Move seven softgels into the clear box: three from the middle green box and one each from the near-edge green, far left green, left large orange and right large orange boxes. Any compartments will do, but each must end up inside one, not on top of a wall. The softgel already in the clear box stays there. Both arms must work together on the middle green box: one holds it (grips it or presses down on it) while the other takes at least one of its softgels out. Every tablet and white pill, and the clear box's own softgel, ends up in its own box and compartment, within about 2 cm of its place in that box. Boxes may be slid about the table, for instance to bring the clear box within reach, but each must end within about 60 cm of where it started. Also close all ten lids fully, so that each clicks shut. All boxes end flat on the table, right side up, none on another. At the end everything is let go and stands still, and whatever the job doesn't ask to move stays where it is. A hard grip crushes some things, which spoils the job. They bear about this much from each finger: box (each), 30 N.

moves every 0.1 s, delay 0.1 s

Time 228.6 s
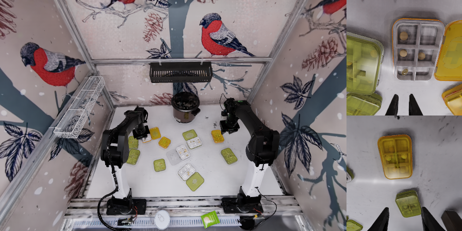C550 R580691369503600495600497505042 L447709369504600507591493541013

L500514508
L500517506498501499500
L500516505
L500515505
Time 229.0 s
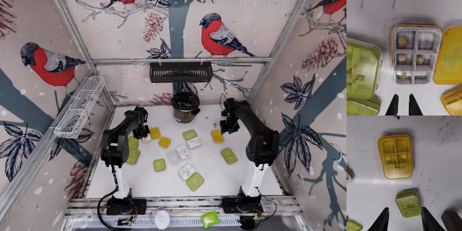C550 R580691369503600495600497505042 L447710370504600507591493541013

L500510506
L500508506
L500508506
L500508506
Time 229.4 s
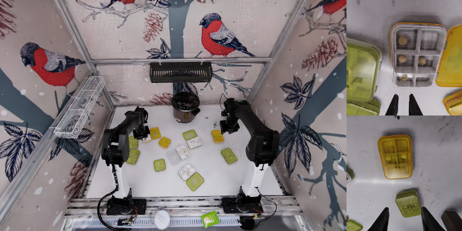C550 R580691369503600495600497505042 L447711370504600506591494541013

L500507506
L500504506
L500500505
L500498503
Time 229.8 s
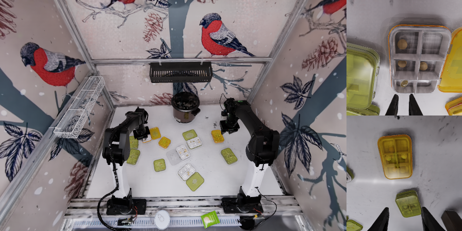C550 R580691369503600495600497505042 L447713371505600506591494540013

hold
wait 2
L500502500
L500504500
L499508500498500501500
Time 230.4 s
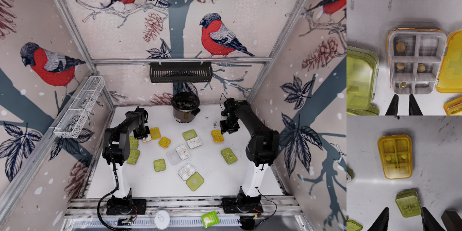C550 R580691369503600495600497505042 L447713372505600507591493540013

L499512499
L499513499497500501500
L499511499
L500507499
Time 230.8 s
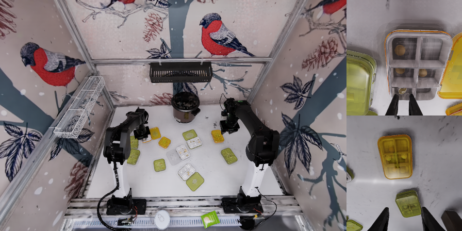C550 R580691369503600495600497505042 L447716372505600505591494540013

L500504499
L500503499
L500503498
L500503498
L500503498
L500503498
L500502498
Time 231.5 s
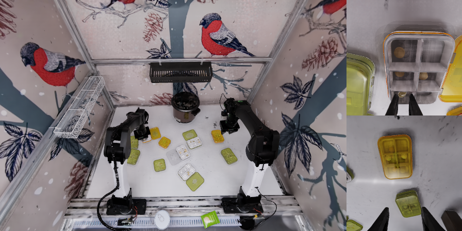C550 R580691369503600495600497505042 L447717372505600505591494540013

L500501498
L500501498
L500501498
L500501498
L500501498
L500501498
L500501498
L500501498
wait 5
L499500499499500500500
L498500497498500500500
L497501497
L496502496497500500500
L497505497497500500500
L497507498497500500500
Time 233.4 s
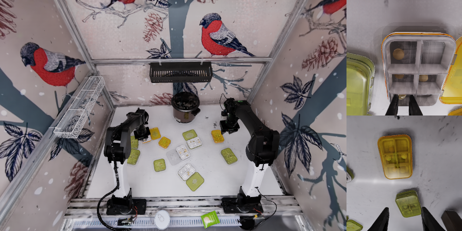C550 R580691369503600495600497505042 L447718372504600504591494540013

L498506499
L498507499
L498507499
L498507499
L498507499
L498507499
L498506499
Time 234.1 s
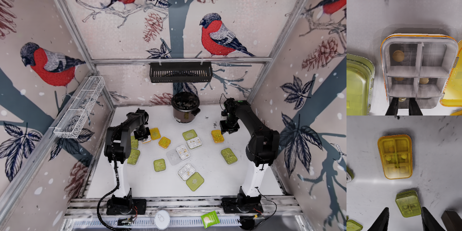C550 R580691369503600495600497505042 L447719371504600502591495540012

L500500500
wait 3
L500498501501500500500
L500496501
L500492502503500500500
L500488503504500500500
L501481505506500499500
L501475506508500499500
L501472507509500499500
L501469507509500499500
